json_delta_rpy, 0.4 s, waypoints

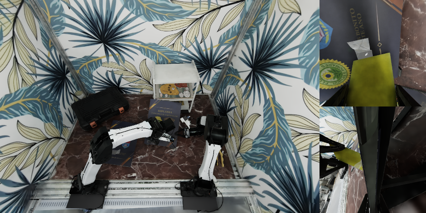R 323 -197 59, 0 96 -29, 54 -25 -81, 14. L 285 -50 107, 39 7 -92, -89 26 -37, 69. Camera -116 -67 895, 63 -1 -78, 2 -100 3

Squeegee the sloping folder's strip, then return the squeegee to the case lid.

{"right": {"position": {"x": -1.2, "y": -4.0, "z": -12.2}, "rotation": {"roll": -2.8, "pitch": -0.2, "yaw": 1.1}, "grip": 0.00}, "left": {"position": {"x": 5.2, "y": 33.1, "z": 7.8}, "rotation": {"roll": 1.5, "pitch": 0.4, "yaw": 2.9}, "grip": 0.58}}
